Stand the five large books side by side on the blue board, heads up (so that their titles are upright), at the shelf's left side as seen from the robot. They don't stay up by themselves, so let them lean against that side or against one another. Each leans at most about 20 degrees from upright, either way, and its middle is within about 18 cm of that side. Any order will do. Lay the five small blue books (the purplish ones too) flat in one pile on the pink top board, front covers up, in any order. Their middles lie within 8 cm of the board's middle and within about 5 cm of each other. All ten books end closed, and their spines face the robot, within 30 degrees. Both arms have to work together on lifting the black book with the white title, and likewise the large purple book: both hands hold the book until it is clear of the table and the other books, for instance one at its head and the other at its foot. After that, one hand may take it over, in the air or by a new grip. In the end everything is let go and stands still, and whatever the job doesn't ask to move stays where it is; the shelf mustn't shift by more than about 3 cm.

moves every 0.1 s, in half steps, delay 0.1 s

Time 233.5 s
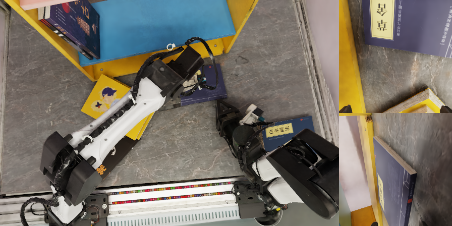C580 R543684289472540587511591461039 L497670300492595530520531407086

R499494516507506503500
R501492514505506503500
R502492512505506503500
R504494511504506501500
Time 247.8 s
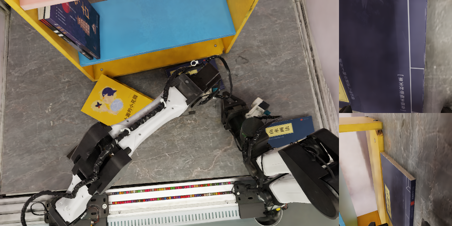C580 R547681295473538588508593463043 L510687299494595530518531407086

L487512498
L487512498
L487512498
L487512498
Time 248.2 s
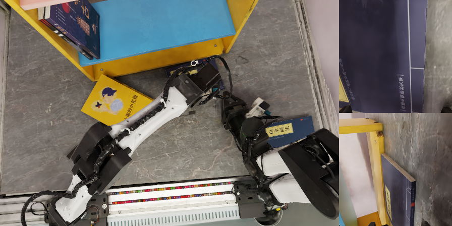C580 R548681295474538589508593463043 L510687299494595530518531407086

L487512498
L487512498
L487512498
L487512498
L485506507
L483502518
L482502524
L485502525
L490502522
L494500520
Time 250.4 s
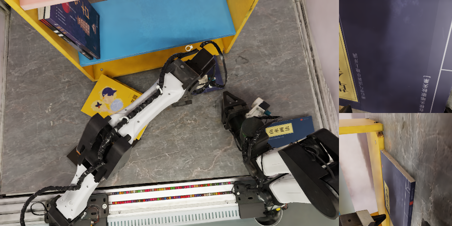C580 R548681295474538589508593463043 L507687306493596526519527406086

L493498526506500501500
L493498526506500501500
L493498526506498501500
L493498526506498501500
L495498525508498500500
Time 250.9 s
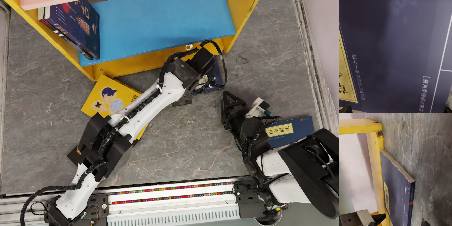C580 R548681295474538589508593463043 L507687306493597525518526405086

L494498524508496500500
L494498524510496500500
L492496524510496500500
L492498524510496500500
L494498524510496500500
L492498524510496500500
L492498524510496500500
L494494524510496500500
L494490524510496500500
L494488524510496500500
L494484524510496500500
L494480524510496500500
L494478524510496500500
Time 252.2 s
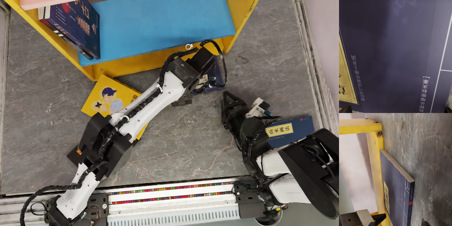C580 R548681295474538589508593463043 L507687307493597525518526405086

L494474524510496500500
L494470524510496500500
L494468524510496500500
L492464524510496498500
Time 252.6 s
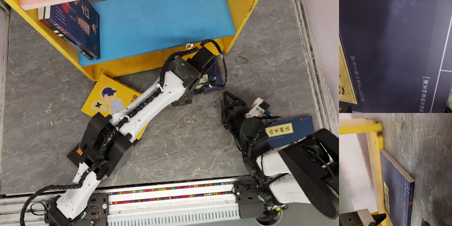C580 R548681295474538589508593463043 L507687307492597524517525405086

L492462524512496498500
L494458524512496498500
L494456524512496498500
L494452524512496498500
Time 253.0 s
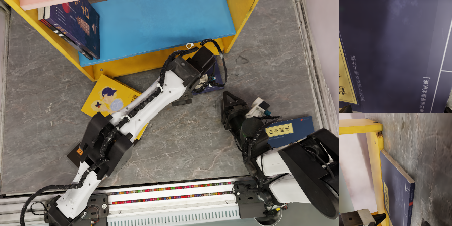C580 R548681295474538589508593463043 L507687306492597524518525405086

L496456523512496498500
L496458523512496498500
L496462523512496498500
L496466523512498498500
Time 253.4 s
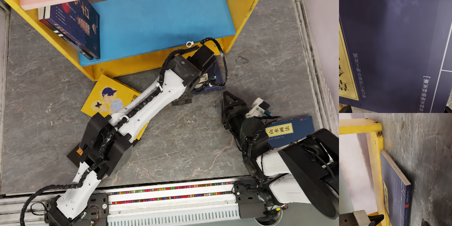C580 R548681295474538589508593463043 L507686306492597523518524405086

L496466523512498498500
L496468523514496497500
L496468523512496498500
L498468521512496498500
L498470521512498498500
L498474521512498498500
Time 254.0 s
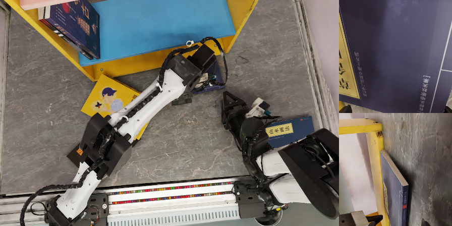C580 R548681295474538589508593463043 L507685307492597523517524405086

L498474521512498498500
L498474521512498498500
L498476521512498498500
L498476521512498498500
L498476521512498498500
L498476521512498498500
L498476521512498498500
L498476521512498498500
L498476521512498498500
R493508516 L498474521512498498500
R487516529 L498472521512498498500
R479518537 L498470521512498498500
R472506536507500503500 L498468521512498498500
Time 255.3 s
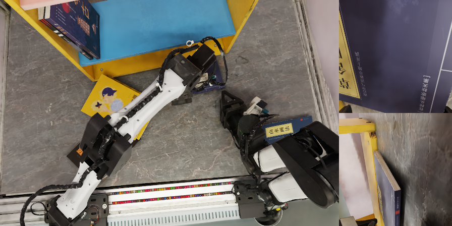C580 R546685298474540588509592461043 L507685307492597523517524405086

R480500522507500503500 L498468521512498498500
R490500512 L498466521512498498500
R502502508 L498468521512498498500
R502502512 L498468521512498498500
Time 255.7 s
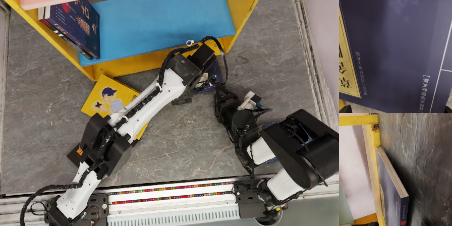C580 R543685301472537588509593464043 L507684307492597523518524405086

R501504514 L498470521512498498500
R501504516 L498470521512498498500
R501504516 L498472521512498498500
R504506511 L498472521512498498500
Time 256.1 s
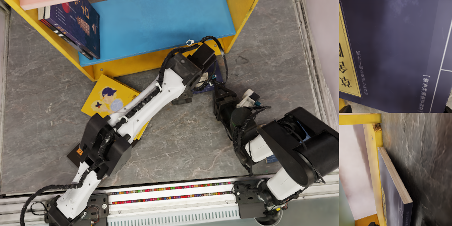C580 R541685304472536589508593464043 L507684307492597523518524405086

R507506513 L498472521512498498500
R507506513 L498472521512498498500
R505504513 L498472521512498498500
R505504513 L498472521512498498500
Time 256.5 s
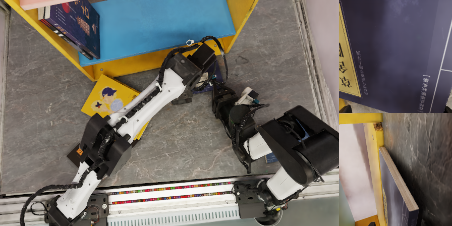C580 R541685305472536589508593465043 L507684307492597523518524405086

R507504515 L498472521512498498500
R508504511 L498472521512498498500
R507506507 L498472521512498498500
R507506503 L498472521512498498500
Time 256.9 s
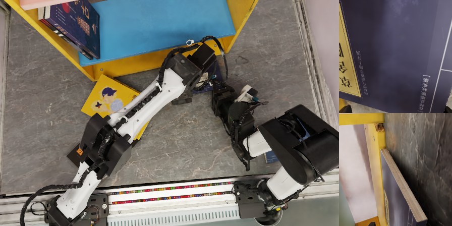C580 R540685307472537589508593464043 L507684307492597523518524405086

R507504503 L498472521512498498500
R509504502 L498472521512498498500
R509504502 L498472521512498498500
R506504501 L498472521512498498500
R506504501 L498472521512498498500
R504504499 L498472521512498498500
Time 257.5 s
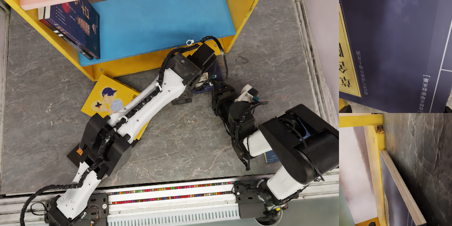C580 R541685307472537589508593464043 L507684307492597523518524405086

R504504499 L498472521512498498500
R502504500 L498472521512498498500
R502504498 L498472521512498498500
R502504500 L498472521512498498500
R502504500 L498472521512498498500
R502504500 L498472521512498498500
R502504498 L498472521512498498500
R502504498 L498472521512498498500
R502504498 L498472521512498498500
R502502500 L501486504512498498500
R502500500 L506500487512498498500
L505498483512498498500
L511490482510498498500
L511478482506498501500
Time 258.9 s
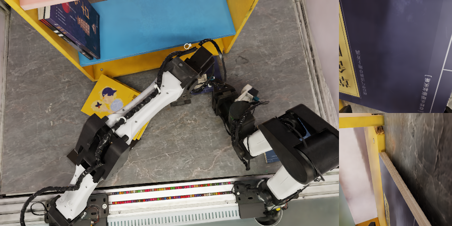C580 R541685308473537589508593464043 L506685306493596526518527405086

L512470477
L509454474
L507438472
L488422460
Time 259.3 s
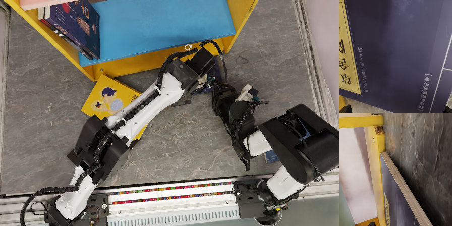C580 R541685308473537589508593464043 L506683306492596528519529406086

L471416445
L470432443
R502504500498500500485 L462456428487504498500
R502508498498500500485 L467486415479508498500
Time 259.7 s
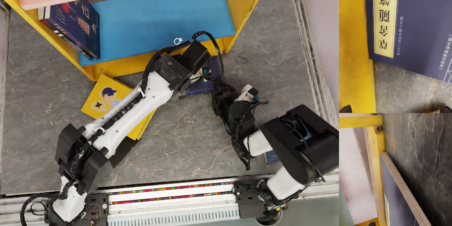C580 R541685307473538589508593463040 L499669309491592538523539411086

R500506498500500502491 L465506403474512501500
R496498501 L479502410475514499500
R495504497505498503485 L504504424477514496500
R497512494505498503486 L521510429478514494500
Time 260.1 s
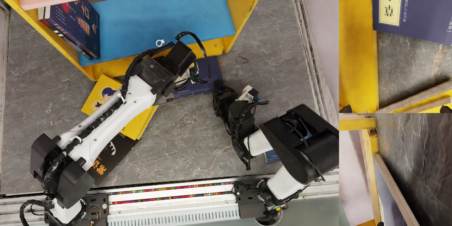C580 R542687307474540588509592461025 L490666305488592538523539411086

R495500497507498503488 L527520432476514494500
R497496493503498504495 L527524430475512497500
R498492490498498502495 L527522430475512497500
R498488490 L527522430475512495500
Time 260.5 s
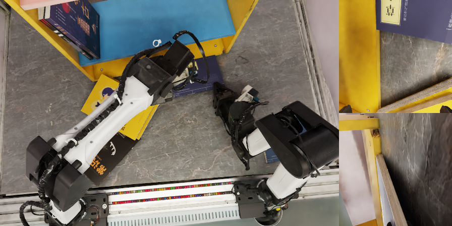C580 R542686308473537589509593464012 L490665305489592539523540411086

R498488488 L522520433475512495500
R498490488498498500490 L521516443478510494500
R498492488 L519508462484506493500
R497492486496498501492 L512506479489502494500
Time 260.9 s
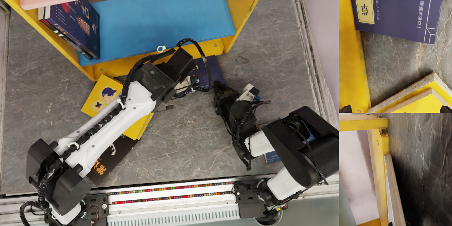C580 R542681308473534590508594467008 L492667298491594532519533407086

R499506484492498500494 L506504491493500495500
R499510484492498500494 L504502497
R499508484494498499494
R499510484494498499494 L499500504
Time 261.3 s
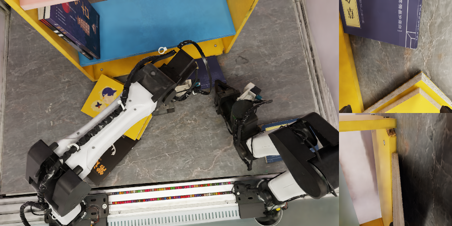C580 R542680308473535590508594465008 L493668296493596528519529406086

R497510484 L499498506
R497512486 L499500506
R499512486 L501500504
R499512486 L501500504
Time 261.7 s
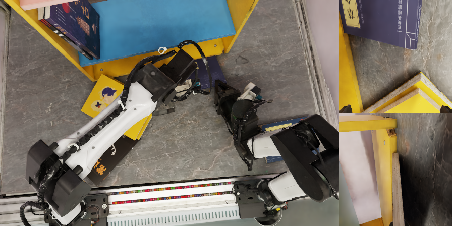C580 R542680308473536590508593465008 L493668296493596528519529406086

R499512486 L501500504
R499512486 L501500504
R500512488 L501500504
R498512492 L501500504
R498512492
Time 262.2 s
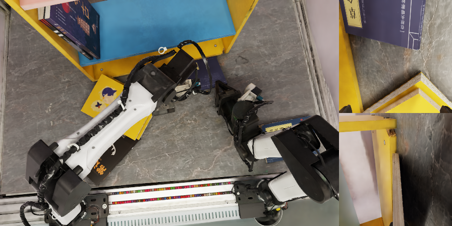C580 R542680307473536590508593465008 L493667296493596528520529406086

R499512494
R499512494
R499512494
R499512494
R499512494
R499512496
R499510496
R499510496
R499510496
R499508496
R499508496
R499508496
R500508498
R500508498
R500508498
R500508498
R500506498
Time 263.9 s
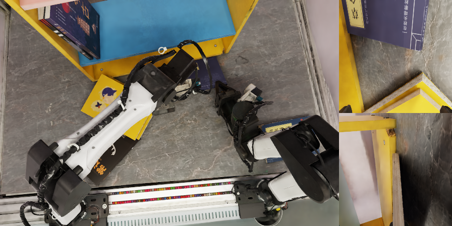C580 R542680307474535590507594465007 L493667296493596529520530407086

R500506498
R500506498
R500506498
R502500491500500500494 L472494491499490496500
R503492485 L444488482498478492500
R504488481502502500494 L430484475496474489500
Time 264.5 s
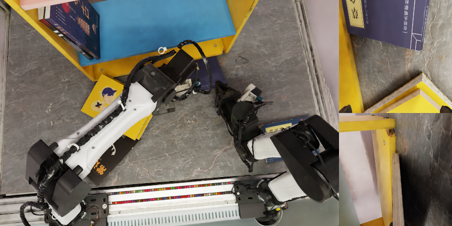C580 R542680307474535590507594465007 L490668295492596528522529407086

R504476471506502501494 L421474471497468484500
R506462466513502502494 L424472468498466480500
R506452466515504503494 L429480461496468480500
R504434467523504504494 L429486459494468481500
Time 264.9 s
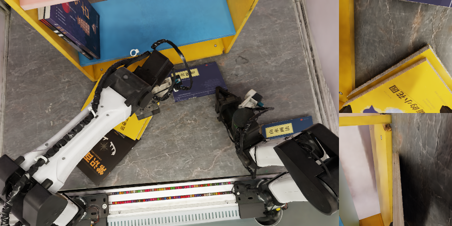C580 R542679300473537589508593464008 L477664291493596526539527412086

R502416469530506506494 L429490459494468481500
R502402469536508507494 L428492455494468481500
R498378478545510510494 L428494453494470481494
R495354487551512512494 L432494454494470481494
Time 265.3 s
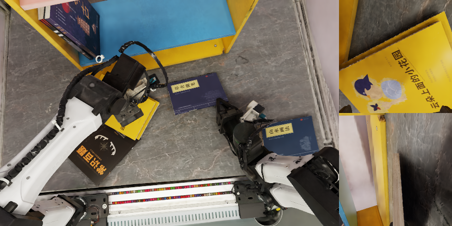C580 R542678290472538588511592463007 L465662287495597524553524419085

R495334493558514517494 L432496454494470481500
R500342510556516524494 L459500465495480485500
R505358524552518527494 L481504475496488489500
R503350524548520527494 L478506472494488489500
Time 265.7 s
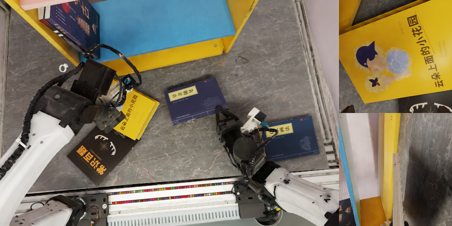C580 R540672284471533590516594470007 L455660282497597524566520428081

R497352525548516529494 L482510473494490491500
R494348530549514533494 L483508477495492493500
R497360537546516536494 L497504484497496493500
R489338529548516536494 L481508473494490491500
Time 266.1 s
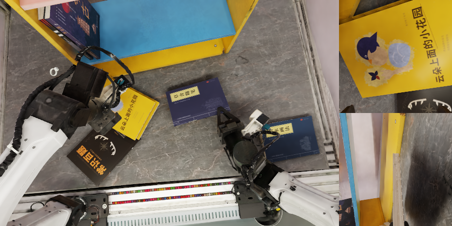C580 R541671282474533591520594471007 L452660280499597523570518430081

R485332529550514539494 L479508474494490491500
R484330532551514541494 L483506477495492493500
R493344538547516542494 L499504484495498495500
R495358536545514540494 L503508483495500495500
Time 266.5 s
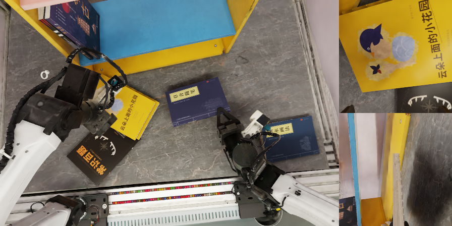C580 R540668281474531591520594474007 L449659279499597523573517434081

R493354536545514542494 L503508485495500495500
R491352536547512544494 L503510485495500495500
R490356533545512542494 L502508487495500497500
R485348517545508540494 L478504480497492494500
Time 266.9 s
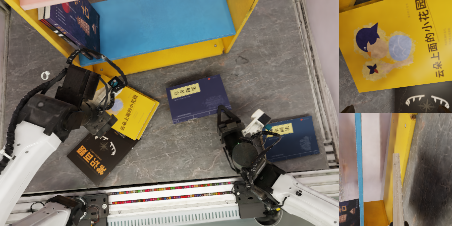C580 R540664283476527593519596477007 L450660278500598522573515433081

R485364505539506535494 L470500479497488494500
R481366498532504530494 L461496475498482492500
R481382496525504524494 L462496475498482492500
R480388494520504519494 L457500470497480493500
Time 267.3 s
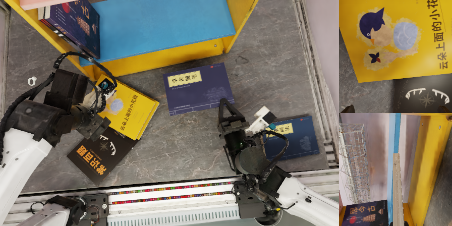C580 R538649284478512597509599490007 L445660275502598522578512439081

R480392492520504517494 L455500468497480493500
R478390492517504515494 L459500469497480493500
R478386492517504515494 L463500468497480493500
R478380494518504517494 L466502470496482491500
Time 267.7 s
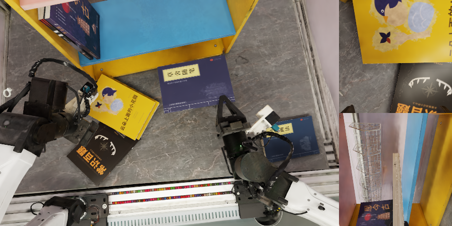C580 R535636283479507598509599495007 L437659271503597522585509449081

R485398495516504517494 L473504475497486493500
R485400495514504518494 L475504476497486493500
R481398496511504516494 L479502476497488494500
R476386494509502517494 L475502474497484493500
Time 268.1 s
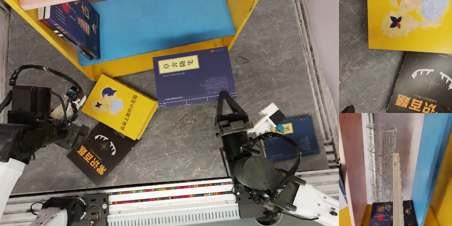C580 R532623282482504598509600498007 L432659267504597522590506457081

R479402496509502517494 L482502479497488494500
R479408498509502517494 L482504479495488495500
R477412498509502515494 L484504479495488495500
R471398499511500514494 L479504478497486493500
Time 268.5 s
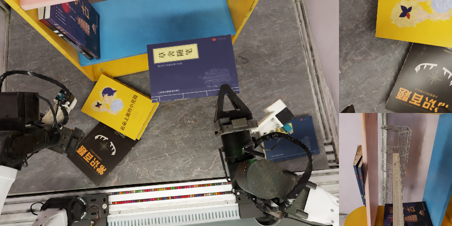C580 R529609282485502599509600499007 L428659264505597523594503466081

R477406498512498518494 L484502481497490494500
R477404498510500518494 L493502487497494496500
R475406499507500515494 L501504494
R469394500507500515494 L503506495
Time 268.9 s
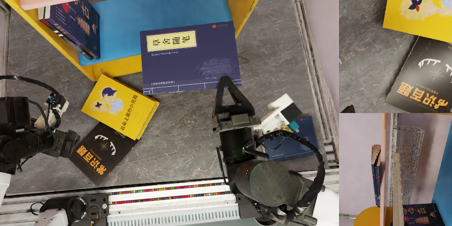C580 R526596282487500599508600501007 L425658262506597523596501471080

R477410498507498517494 L501506496
R478414502507498515494 L501506496
R474414505507498513494 L502504498
R469400508507498513494 L502504498
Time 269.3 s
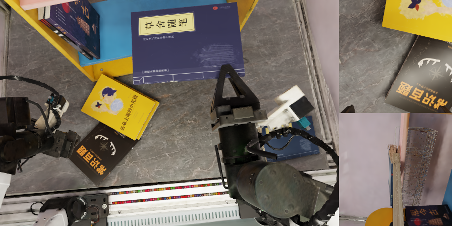C580 R524584282489499599508600502007 L425658261506597523596501471080

R474420505507496515494
R475428509505496515494
R476436513505496513494
R472432516505496513494
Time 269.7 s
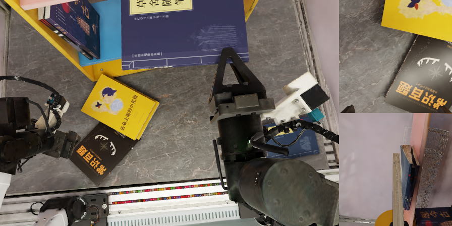C580 R521573284490499599508600502007 L426658261506597522596501471080

R474438515505496515494
R480448514505496517494
R484460511507494517494
R482470514507494517494
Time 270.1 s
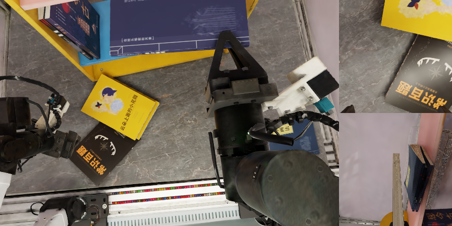C580 R520567285491500600509600501007 L426659261506597522596501471080

R481470518508492519494
R479468520508492519494
R478466521508492521494
R477466519508490521494
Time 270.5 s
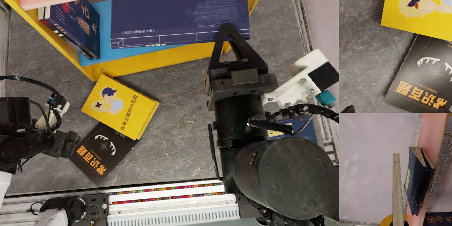C580 R520566288492501600511599500007 L426659261506597522596500471080

R477464519509490523494
R478468514509490523494
R480468510509490523494
R481470506509490523494
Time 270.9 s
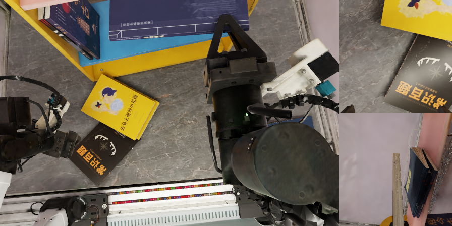C580 R519566290492501600512599500007 L426659261506597522596500471080

R480470504509492523494
R482470503511492524494
R482470503511492524494
R484470503511494524494
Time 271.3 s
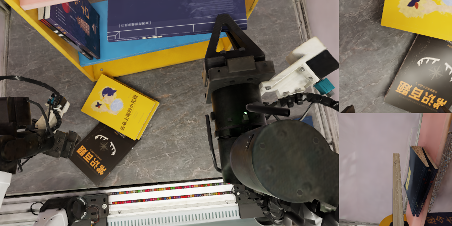C580 R518565290490501599511599500007 L426659261506597522596500471080

R490474502508496521494
R494478501507498517494
R498480500507498513494
R502482500506500511494
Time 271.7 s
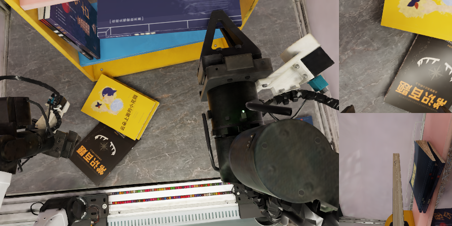C580 R517564290488499599505600502007 L426659261506597522596500471080

R502488502503500507494
R502496500
hold
hold
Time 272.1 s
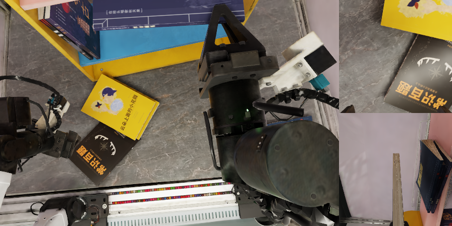C580 R517561291488496599501600504007 L426659261506597522596500471080

R500504500
R500504500
R500504500
R500504500
R500504500
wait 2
R480506514500504498494
R459506528500508498494
R441506542500512500494
R436500547500516502494
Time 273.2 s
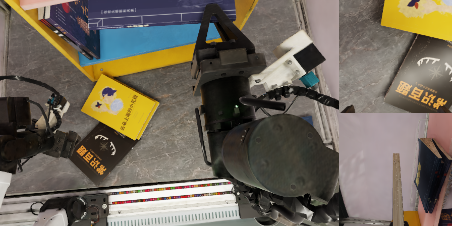C580 R511565294489498599504600503007 L426659261506597522596500471080

R467488559503514506494
R500478571506512509494
R520472570507508513494
R514474571507502513494
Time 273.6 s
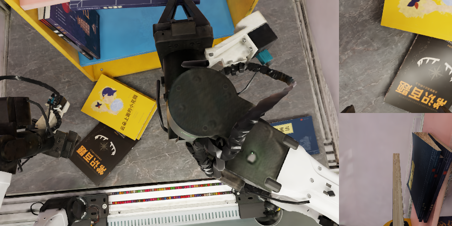C580 R506568304495499600507600501008 L426659261506597522596500471080

R498480572506498511494
R491486557506496509494
R489498557505496507494
R492500553506494509494
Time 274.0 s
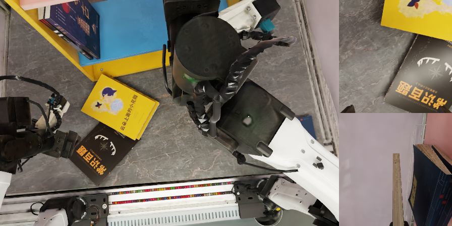C580 R508570316497500600506600501008 L426659261506597522596500471080

R493490538506496511494
R496496533508498511494
R495498525508498511494
R496496519508498511494
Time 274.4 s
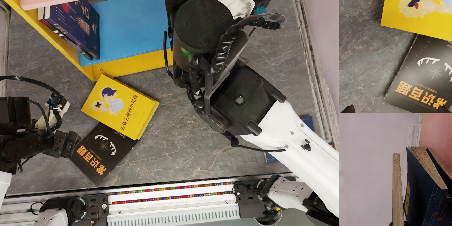C580 R508572322495499600505600501008 L426659261506597522596500471080

R495508517505498507494
R494516513505500505494
R492518512505500505494
R494514509505500505494
